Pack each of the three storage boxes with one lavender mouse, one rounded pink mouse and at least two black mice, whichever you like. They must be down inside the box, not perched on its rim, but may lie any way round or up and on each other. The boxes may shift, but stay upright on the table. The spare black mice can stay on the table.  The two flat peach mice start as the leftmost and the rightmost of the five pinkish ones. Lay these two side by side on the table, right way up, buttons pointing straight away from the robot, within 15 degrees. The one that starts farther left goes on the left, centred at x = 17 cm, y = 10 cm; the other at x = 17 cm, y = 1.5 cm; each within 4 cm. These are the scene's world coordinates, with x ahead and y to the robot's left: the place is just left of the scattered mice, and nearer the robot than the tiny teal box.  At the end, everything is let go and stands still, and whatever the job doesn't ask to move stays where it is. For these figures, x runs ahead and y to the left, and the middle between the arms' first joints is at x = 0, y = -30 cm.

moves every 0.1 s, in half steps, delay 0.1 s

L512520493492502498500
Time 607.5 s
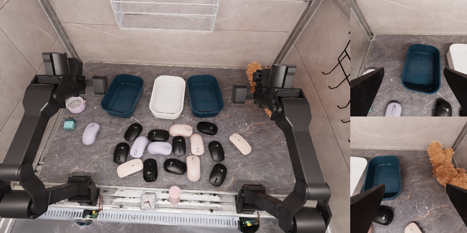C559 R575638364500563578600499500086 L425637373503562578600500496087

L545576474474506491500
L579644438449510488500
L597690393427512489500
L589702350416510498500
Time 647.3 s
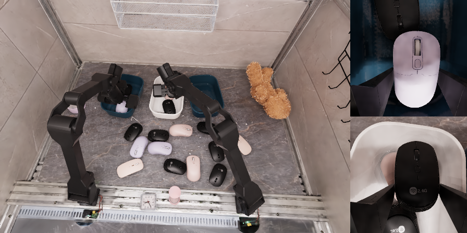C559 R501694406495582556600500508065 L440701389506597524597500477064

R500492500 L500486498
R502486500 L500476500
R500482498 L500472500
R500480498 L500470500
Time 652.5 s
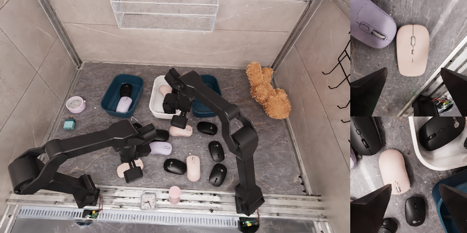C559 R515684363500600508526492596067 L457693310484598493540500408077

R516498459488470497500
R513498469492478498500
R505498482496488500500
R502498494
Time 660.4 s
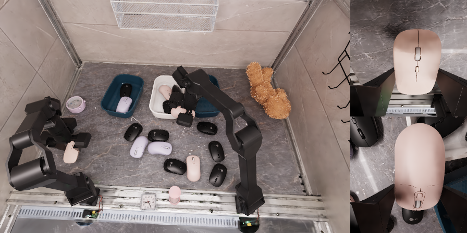C559 R520685368496600508534494594054 L398693325500598483600499497051

R540494624519576523490
R552490626519576525490
R558490617519574525490
R559490605519566525490
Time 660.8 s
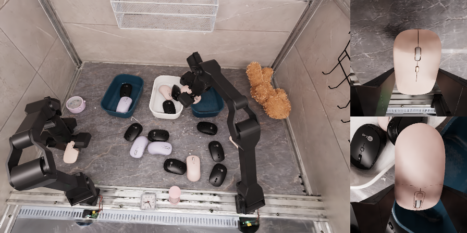C559 R528684392489596525577492563054 L398693325500599483600499497051

R556490589515556523490
R547490566513542517490
R528494539507526512490
R511498516502510504490
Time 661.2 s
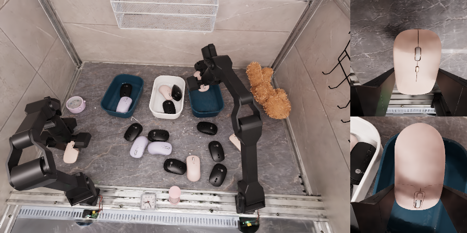C559 R539683408488592539595499530054 L398693325500599483600499497051

hold
hold
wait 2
R498510502 L500506500
R500522502 L500512498
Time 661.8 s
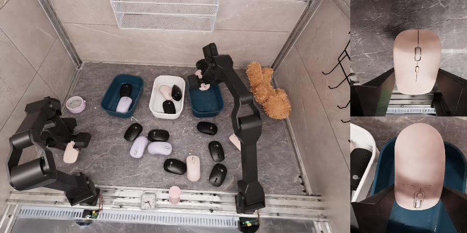C559 R539683410488591539596500528054 L398693325500599483600499497051

R500530500 L502514500
R500530500 L500514500
R500524500 L500516500
R500526500 L500514500
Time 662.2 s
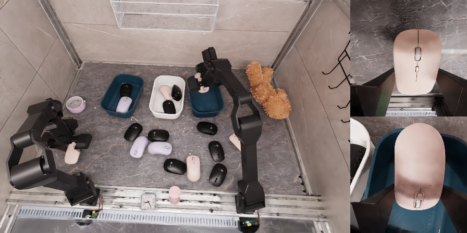C559 R539689410488591539596500528054 L398696325500599483600499496051

R500526500 L500514500
R500526500 L500516500
R500526500 L500516500
R500526500 L500514500
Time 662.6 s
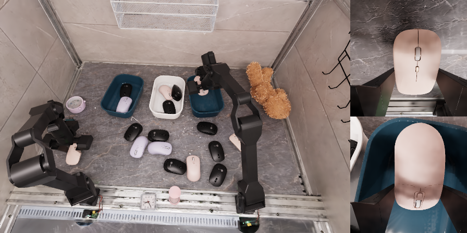C559 R539694410488591539596500528054 L398699325500599483600499496051

R500530500 L500514500
R500528500 L500516498
R500526500 L500516498
R500522500 L502516500
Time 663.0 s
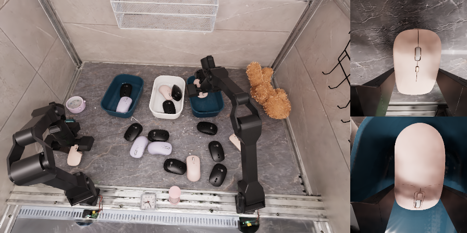C559 R539699410488591539596500528054 L398702325500599483600499496051

R500514500500500502515 L502512500
R500508500500500500515 L500512500
R500494500500500500512 L500508500500500500518
R500488498 L500506500500500500518
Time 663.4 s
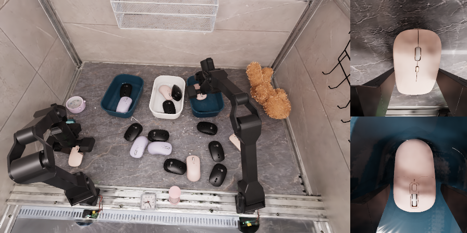C559 R539701410488591539596500528070 L398704325500599483600499496053

R500480498 L500498500500500500513
R500474498 L500492500
R500472498 L500488498
R500472498 L500484500
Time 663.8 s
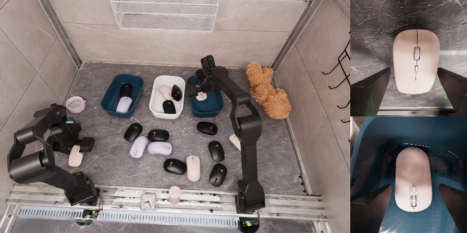C559 R539697410488591539596500528067 L398704325500599483600500496068

R500474500 L500482500
R500474500 L500482500
R500474500 L500484500
R500474498 L500484500
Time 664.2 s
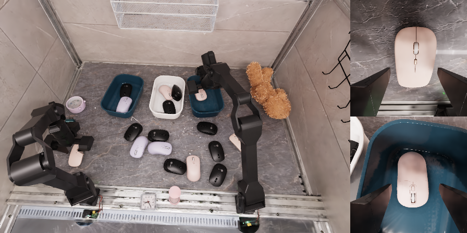C559 R539692410488591539596500528067 L398700325500599483600499496068

R500472498 L500484500
R500472498 L500482500
R500472500502500500509 L500482500
R500474498500500500509 L500482500
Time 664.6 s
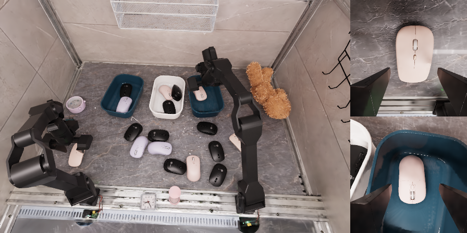C559 R539687410488591539596500528069 L398697325500599483600499496068

R500474498500500500505 L500484502
R500472498 L500484500
R500488500 L500490500
R500496500 L500496500
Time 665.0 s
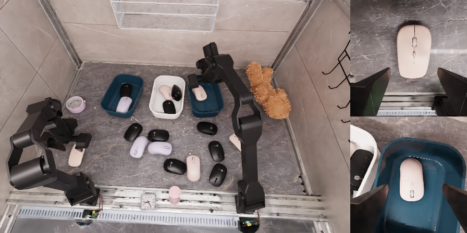C559 R539682410488591540596500528077 L398694325500599483600499496068

hold
hold
hold
hold
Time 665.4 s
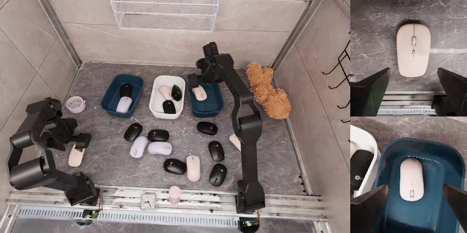C559 R539682410488591540596500528077 L398694325500598483600499496068

R485502489498496500500
R448506460494484496500
R402512418488470493500
R366518374484458491500
R356522333481448487500
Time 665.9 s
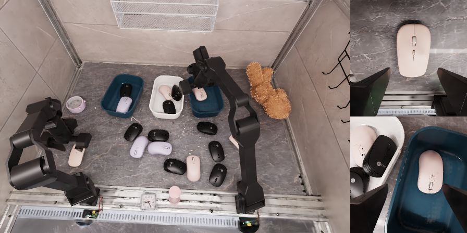C559 R526683398486593533591499541077 L398694325500598483600499496068

R362526298479440483500
R385528275479436481500
R419530266479434479500
R455528274481436479500
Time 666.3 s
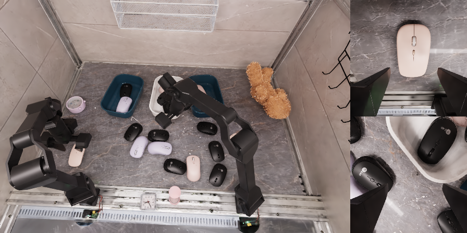C559 R501687357487598513566499575077 L398694325500598483600499496068

R486526296485442479500
R508524331489452482500
R518518375493462486500
R517510429496478492500
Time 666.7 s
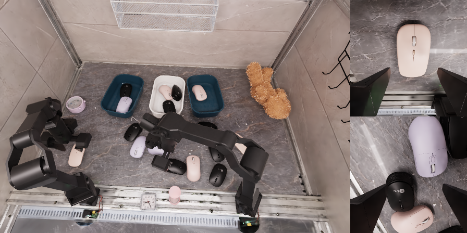C559 R499692319498600500533500594077 L398694325500598483600499496068

R507504472498492496500
R500500494
hold
hold
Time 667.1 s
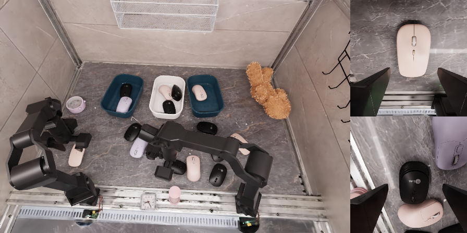C559 R500692313501600499527501596077 L398694325500598483600499496068

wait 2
L504498508502502500500
L515496527506508502500
L533494555510514504500
L554492578516520503500
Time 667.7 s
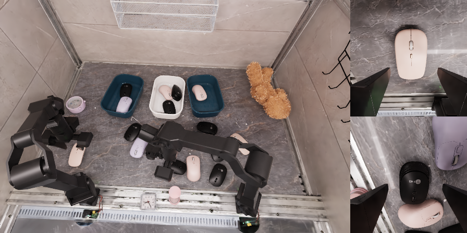C559 R500692313501600499527501596077 L400693328498599485600501492068

L580488588522524501500
L604484593524528499500
L626482588524530495500
L644480575524530491500
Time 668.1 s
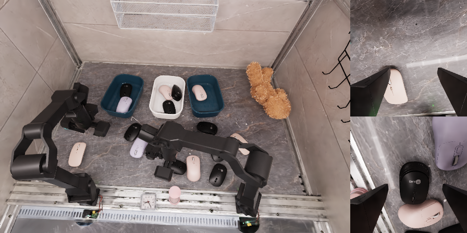C559 R500692313501600499527501596077 L417691345496600500597504475068

L653480557522530489500
L648480537519528487500
L631482520515524487500
L603484509512518489500
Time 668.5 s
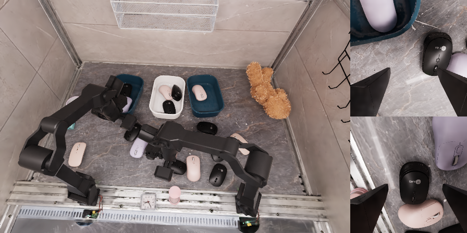C559 R500692313501600499527501596077 L447687356505599514590502456068

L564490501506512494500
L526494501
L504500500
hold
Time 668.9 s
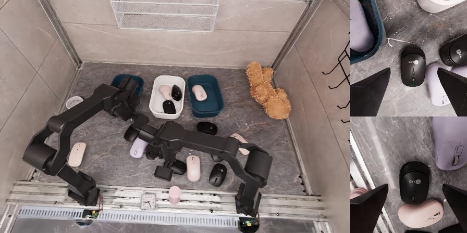C559 R500692313501600499527501596077 L458686356510598518587500450068

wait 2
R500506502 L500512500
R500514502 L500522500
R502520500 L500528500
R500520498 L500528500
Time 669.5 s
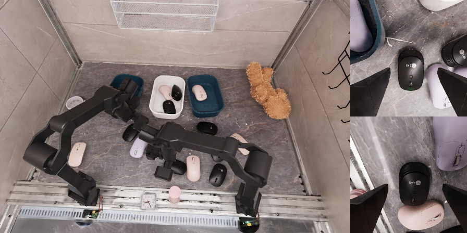C559 R500694313501600499527501596077 L458689356510598518587500450068

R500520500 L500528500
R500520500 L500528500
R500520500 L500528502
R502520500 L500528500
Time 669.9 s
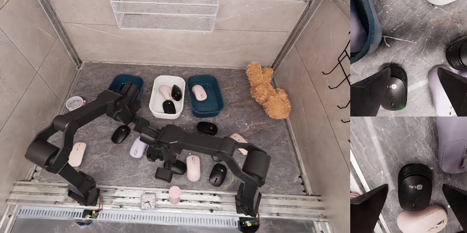C559 R500698313501600499527501596077 L458694356510598518587500450068

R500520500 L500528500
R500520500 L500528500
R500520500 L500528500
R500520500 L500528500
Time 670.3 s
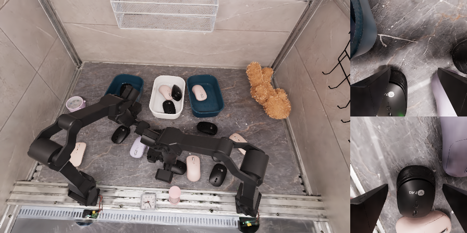C559 R500702313501600499527501596077 L458700356510598518587500450068

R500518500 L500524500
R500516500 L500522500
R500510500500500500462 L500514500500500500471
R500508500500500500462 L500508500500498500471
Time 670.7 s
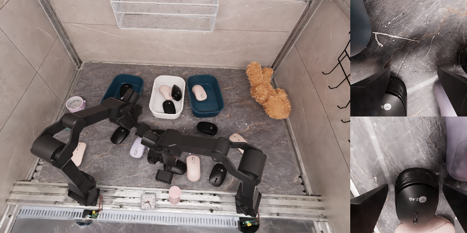C559 R500705313501600499527501596070 L458704356510598518587500450061

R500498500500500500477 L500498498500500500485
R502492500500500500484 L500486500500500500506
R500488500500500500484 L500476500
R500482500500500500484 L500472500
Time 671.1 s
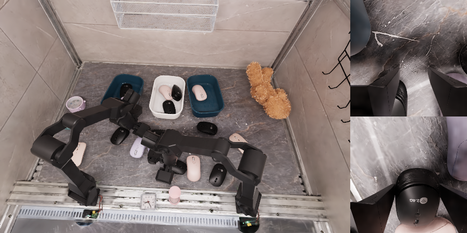C559 R501705313501600499527501596056 L458703356510598517587500451040

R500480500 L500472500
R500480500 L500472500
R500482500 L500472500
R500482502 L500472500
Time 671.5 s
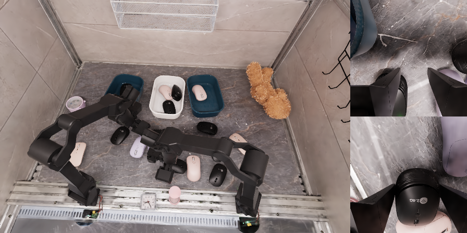C559 R501701313501600499527501596056 L458698356510598517587500451039

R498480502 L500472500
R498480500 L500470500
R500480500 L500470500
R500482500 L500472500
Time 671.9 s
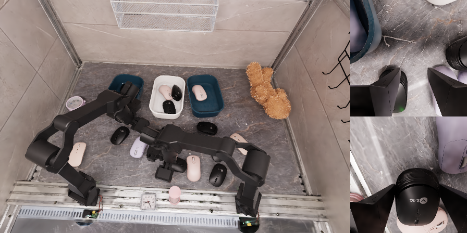C559 R500697313501600499527501596056 L458693356510598517587500451039

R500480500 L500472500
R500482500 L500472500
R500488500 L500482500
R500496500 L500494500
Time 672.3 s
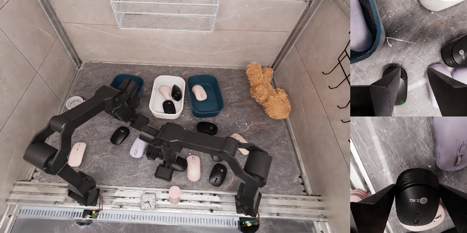C559 R501694313501600499527501596056 L458688356510598517587500451039

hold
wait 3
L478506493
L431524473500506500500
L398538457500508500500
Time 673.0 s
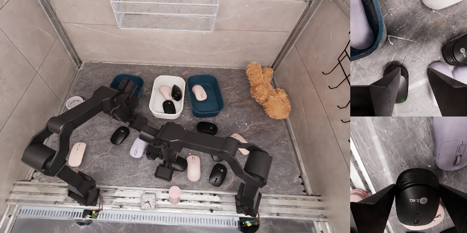C559 R501694313501600499527501596056 L454688355510598518587500451039

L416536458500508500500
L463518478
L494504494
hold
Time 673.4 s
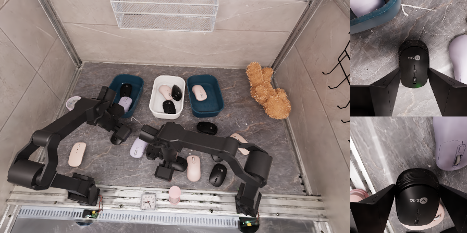C559 R501694313501600499527501596056 L441693349511598517585500447039

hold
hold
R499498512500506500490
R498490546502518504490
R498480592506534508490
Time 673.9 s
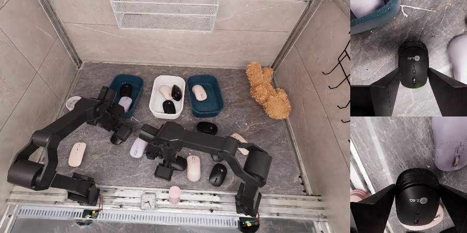C559 R500693315500600499529500596056 L441693349511598517585500447039

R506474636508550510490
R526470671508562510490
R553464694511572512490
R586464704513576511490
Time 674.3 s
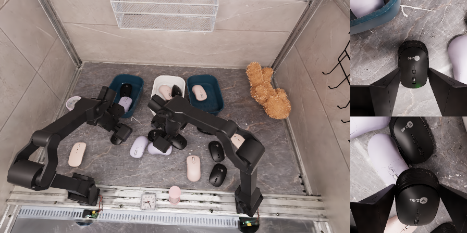C559 R503688343495600506562499579056 L441693349511598517585500447039

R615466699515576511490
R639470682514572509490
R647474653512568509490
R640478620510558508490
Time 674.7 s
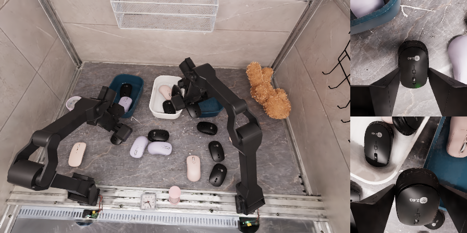C559 R526683382494598519593499537056 L441693349511598517585500447039

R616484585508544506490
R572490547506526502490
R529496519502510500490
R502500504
